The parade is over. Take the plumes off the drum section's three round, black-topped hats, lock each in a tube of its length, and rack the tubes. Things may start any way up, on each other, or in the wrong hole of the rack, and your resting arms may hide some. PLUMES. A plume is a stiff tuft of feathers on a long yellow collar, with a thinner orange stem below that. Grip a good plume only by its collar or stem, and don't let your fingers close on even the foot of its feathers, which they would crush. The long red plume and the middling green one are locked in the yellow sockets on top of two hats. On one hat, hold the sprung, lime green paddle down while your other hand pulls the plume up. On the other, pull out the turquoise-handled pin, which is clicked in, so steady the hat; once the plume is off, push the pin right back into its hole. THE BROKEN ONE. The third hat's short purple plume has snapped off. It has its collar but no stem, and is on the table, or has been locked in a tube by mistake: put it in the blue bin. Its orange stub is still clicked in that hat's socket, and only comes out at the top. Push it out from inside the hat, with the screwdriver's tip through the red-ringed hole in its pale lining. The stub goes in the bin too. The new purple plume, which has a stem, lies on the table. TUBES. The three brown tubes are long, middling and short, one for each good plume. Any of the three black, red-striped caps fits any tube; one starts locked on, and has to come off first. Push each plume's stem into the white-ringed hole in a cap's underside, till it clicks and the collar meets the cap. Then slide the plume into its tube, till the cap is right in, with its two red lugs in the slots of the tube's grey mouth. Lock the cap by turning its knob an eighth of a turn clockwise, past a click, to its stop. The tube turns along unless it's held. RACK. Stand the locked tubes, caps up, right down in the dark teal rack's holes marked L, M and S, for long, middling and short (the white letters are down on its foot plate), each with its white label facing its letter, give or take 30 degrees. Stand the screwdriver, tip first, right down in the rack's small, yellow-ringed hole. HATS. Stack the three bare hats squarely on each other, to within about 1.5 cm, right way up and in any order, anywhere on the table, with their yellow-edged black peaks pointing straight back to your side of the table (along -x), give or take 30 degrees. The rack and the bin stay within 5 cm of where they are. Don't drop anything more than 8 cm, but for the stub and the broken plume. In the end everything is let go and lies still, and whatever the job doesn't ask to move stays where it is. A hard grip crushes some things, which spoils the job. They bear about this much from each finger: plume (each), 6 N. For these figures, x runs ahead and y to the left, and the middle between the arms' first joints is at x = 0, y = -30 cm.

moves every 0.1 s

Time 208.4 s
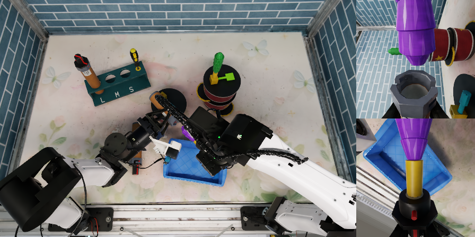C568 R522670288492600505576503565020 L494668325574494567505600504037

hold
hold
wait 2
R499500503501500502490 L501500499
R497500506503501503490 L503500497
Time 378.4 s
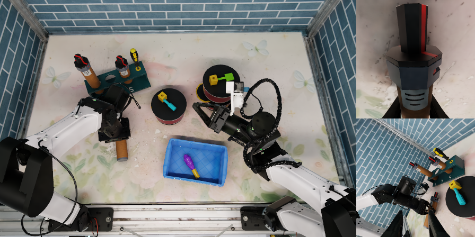C568 R510657325415501552528585544034 L447707316501600503598499518037

L500501499500500500493
L500501499500500500493
L500501499500500500493
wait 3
L500488499
L500476500
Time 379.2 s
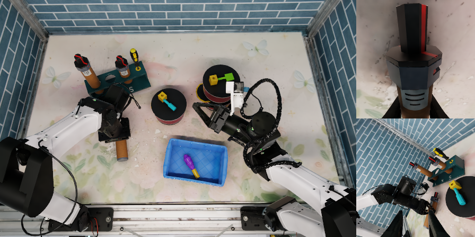C568 R510657325415501552528585544034 L447707316500600502598499518037

L500469508507500502490
L502462519516501503490
L503458532524500504490
L503456542528500505490
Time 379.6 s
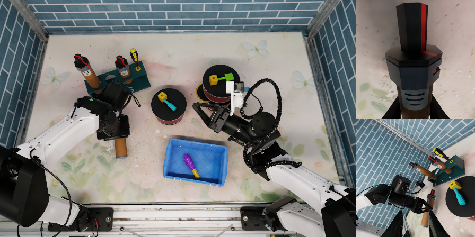C568 R510657325415501552528585544034 L447701318499599511599499517037

L502456551530498506490
L501454557532497505490
L500452558534497505490
L500450556536497504490
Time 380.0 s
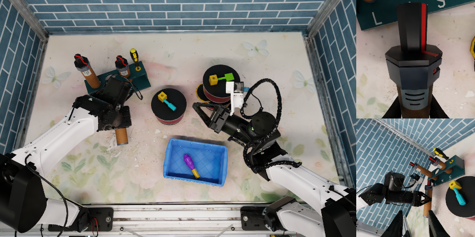C568 R510657325415501552528585544034 L447695329494595532598501518037

L499450553537497504490
L498451549537497504490
L495454544536497505490
L494454542536497506490
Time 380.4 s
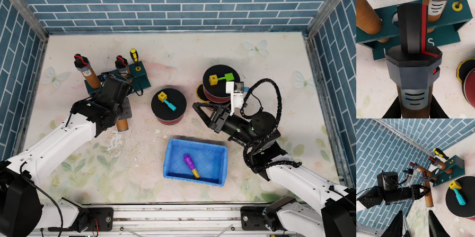C568 R510657325415501552528585544034 L447688339490583555598499519037

L493450544537497506490
L492445546538496506490
L489438551539494506490
L486433555539493507490
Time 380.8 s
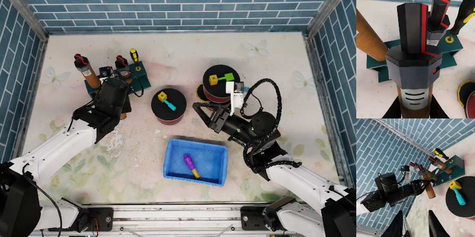C568 R510657325415501552528585544034 L445683349485566573598501520037

L488441544531493505490
L484449544528491506490
L481454543526490506490
L481454542525490505490
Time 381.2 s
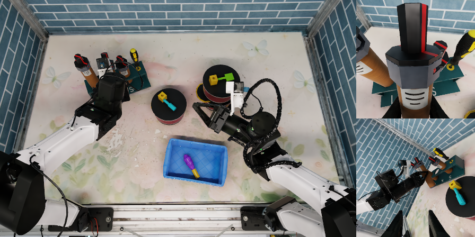C568 R510657325415501552528585544034 L442678358477552582597504524037

L481454540526489504490
L482452538527489503490
L483454535526489502490
L484456531524489502490
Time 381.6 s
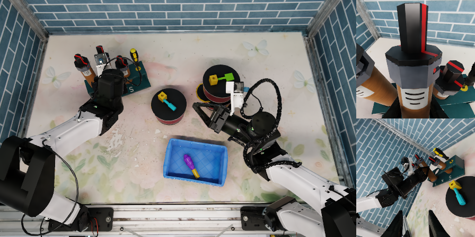C568 R510657325415501552528585544034 L437678366470541586595506531037

L487455525522491500490
L491458521519493499490
L492461519518494498490
L491464520518494498490
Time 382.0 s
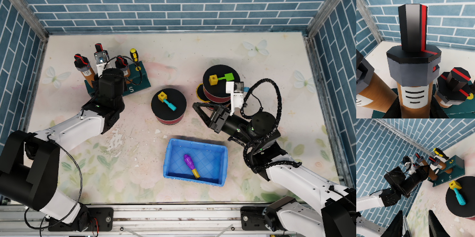C568 R510657325415501552528585544034 L436678368467538587594507533037

L491467520517494498490
L491467519517494497490
L492468518516495497490
L492470517515495496490
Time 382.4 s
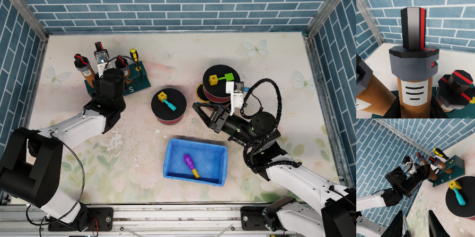C568 R510657325415501552528585544034 L436678369466536587594508534037

L492470517515495496490
L492470516515495496490
L492470516514496496490
L493470515514496496490
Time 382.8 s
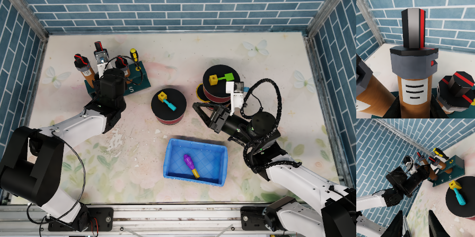C568 R510657325415501552528585544034 L436678369465535587594508534037

L493470515514496496490
L493470515514496496490
L493470515514496496490
L493470515514496496490
L494481505509496494490
L496493495505495492490
L496496494504495492490
L498486491506496495490
L502468494510497497490
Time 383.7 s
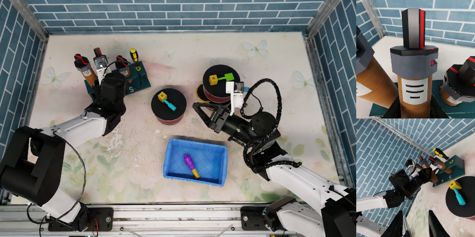C568 R510657325415501552528585544034 L435683366464539585593506537037

L502453498515498499490
L502441501518497500490
L500439506520497501490
L498439510521497502490
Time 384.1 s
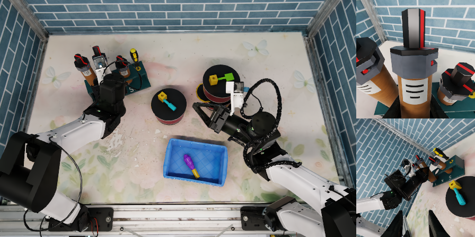C568 R510657325415501552528585544034 L435678365464534587593506536036

L496444514521497502490
L494447517522497502490
L493456519521497501490
L494466520519497501490
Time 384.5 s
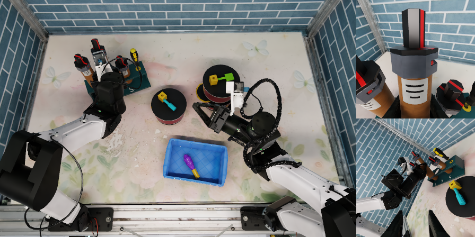C568 R510657325415501552528585544034 L436672368464524590593505536037

L493472516516497501490
L494473513515497500490
L496471510515498499490
L496474509514498498490
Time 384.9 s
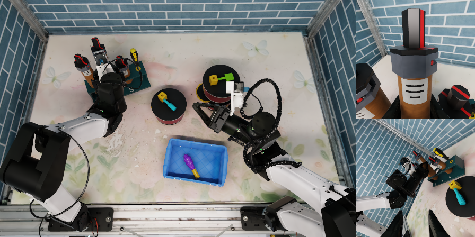C568 R510657325415501552528585544034 L435673371464519591593505536037

L495478508513498498490
L495481507511498498490
L496483506511498498490
L497482505510498498490
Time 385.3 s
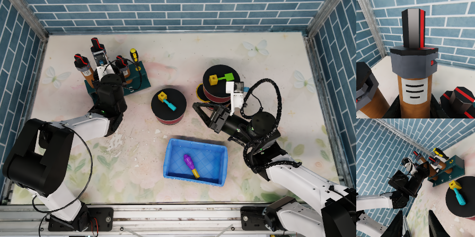C568 R510657325415501552528585544034 L435675372463517591593504537037

L497481504510498498490
L497481504508498499490
L497481504508498499490
L497481504508498499490
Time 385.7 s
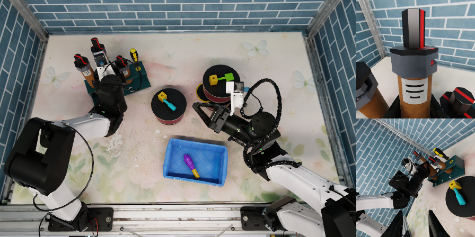C568 R510657325415501552528585544034 L435675372463516592593504537037

L497481503508498499490
L497481503507498499490
L497483503506498499490
L497486502505499499490
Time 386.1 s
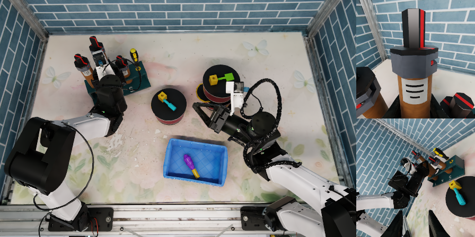C568 R510657325415501552528585544034 L434672373462512592593502538037

L499489502504499499490
L500491502
L501493502
L502495501
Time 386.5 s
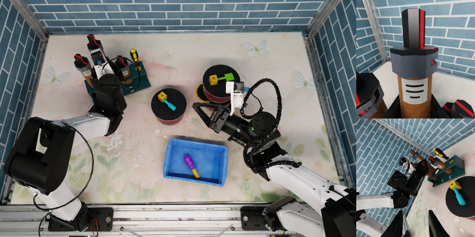C568 R510657325415501552528585544034 L434670373462510592592500539037

L501498500
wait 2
L501505500
L501510500
L501515501
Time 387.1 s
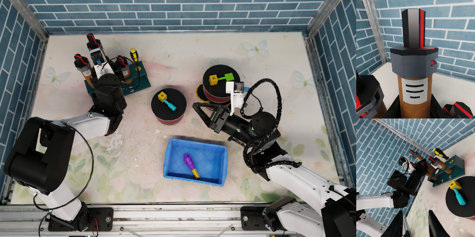C568 R510657325415501552528585544034 L434670373462509592592499539037

L501521501
L500523502
L499521501
L499517502
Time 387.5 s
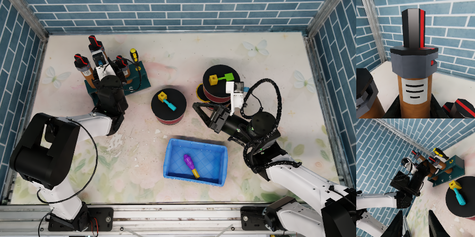C568 R510657325415501552528585544034 L434673374462508592592499539037

L498515502
L497514504
L497512505
L498511506
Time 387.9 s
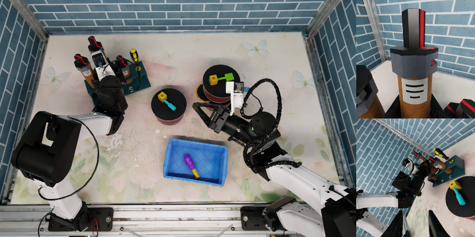C568 R510657325415501552528585544034 L433674375461509592592499540037

L499510507500501501490
L500511505501502501490
L501513504502502502490
L502513501503502503490
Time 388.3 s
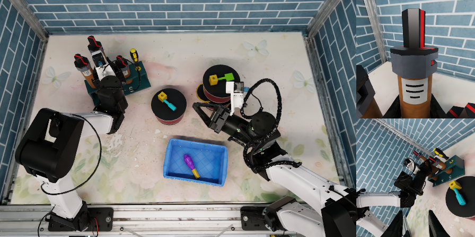C568 R510657325415501552528585544034 L432675376460506591592499540037

L504513498504502503490
L504513497503502502490
L504516497503503501490
L504518497502503501490
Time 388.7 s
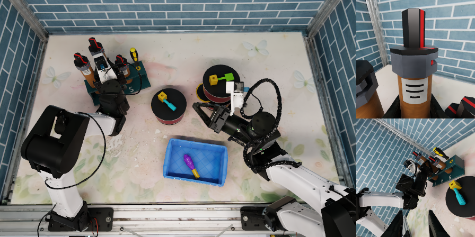C568 R510657325415501552528585544034 L433675375459500591591500541037

L504518498501503501490
L504518499499503501490
L504518500497504501490
L504518500496504501490
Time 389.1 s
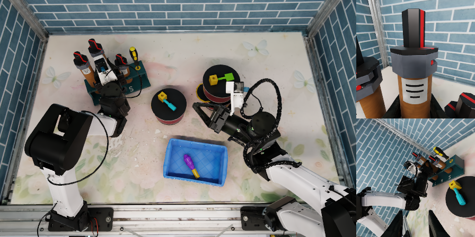C568 R510657325415501552528585544034 L432675375459497591591499541037

L504518500496504500490
L504518500496504500490
L504518500496504500490
L504518500496504501490
L504518501496504501490
L504518501496504500490
L504518501496504500490
L504518501496504500490
L504518499496504500490
L504518498496504500490
L504518496496504500490
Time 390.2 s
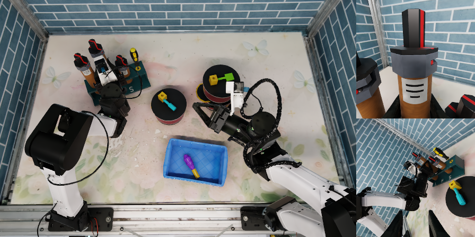C568 R510657325415501552528585544034 L433675374459497591591499541037

L505518496496504500490
L505518496496504500490
L505518495496503501490
L505519496496503501490
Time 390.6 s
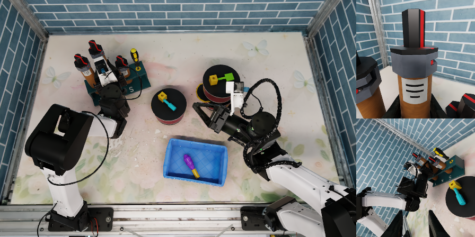C568 R510657325415501552528585544034 L433675374459497591591499541037

L504519497496503501490
L502521498496503500490
L502522499495503500490
L503522500495503501490
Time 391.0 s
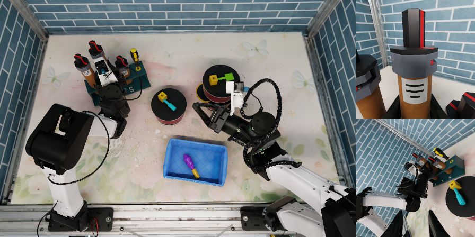C568 R510657325415501552528585544034 L433676374459497591591499541037

L504521500496503501490
L504520500496503501490
L504518500496503500490
L504515499497503500490
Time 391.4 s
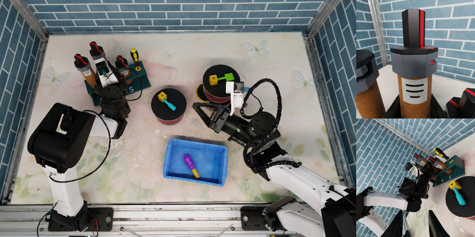C568 R510657325415501552528585544034 L433678374459497591591499541037

L504515499496503500490
L504515499496503500490
L503514499497503500490
L503513499497503501490
L502510499497502501490
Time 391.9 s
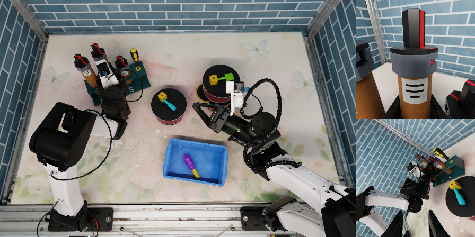C568 R510657325415501552528585544034 L433680374461499592592500539037

L502504499
L500502499
hold
hold
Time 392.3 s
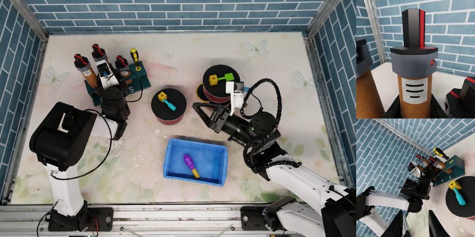C568 R510657325415501552528585544034 L433681374462499592592500538037

L499501499499500500509
L500501498
L500501497
L500502496
